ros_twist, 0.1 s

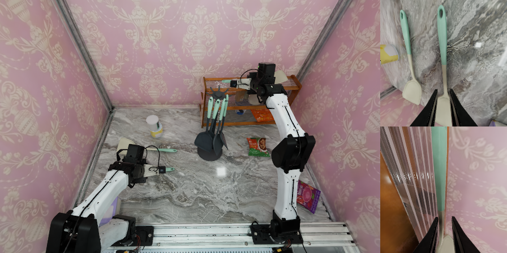R 633 -252 308, 90 3 -43, 43 2 90, 26. L 256 268 69, 43 -3 -90, -90 -3 -43, 23. Camera -121 60 857, 63 -1 -77, -1 -100 1

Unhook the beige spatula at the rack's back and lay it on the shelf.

right_twist: {linear: {x: -0.063, y: -0.010, z: 0.018}, angular: {x: 0.00, y: 0.00, z: 0.00}}
right_gripper: {position: 0.026}
left_twist: {linear: {x: 0.002, y: -0.004, z: 0.080}, angular: {x: -0.03, y: -0.10, z: -0.01}}
left_gripper: {position: 0.023}
